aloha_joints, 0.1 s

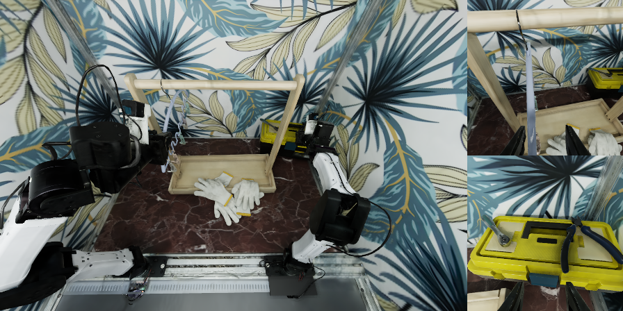R joints -15 98 84 -12 -10 -4, 518 -413 265, 89 -6 -45, -8 -100 -1, 41. L joints -53 75 112 -59 -41 -15, 276 134 488, 94 -16 -30, -17 -99 -1, 39. Camera -40 -60 796, 62 -2 -78, -1 -100 2
[-0.923, 1.302, 1.947, -1.028, -0.713, -0.257, 0.43, -0.262, 1.717, 1.471, -0.209, -0.182, -0.073, 0.45]

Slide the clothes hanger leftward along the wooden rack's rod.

[-1.031, 1.203, 1.863, -1.030, -0.894, -0.284, 0.45, -0.262, 1.717, 1.471, -0.209, -0.182, -0.073, 0.46]
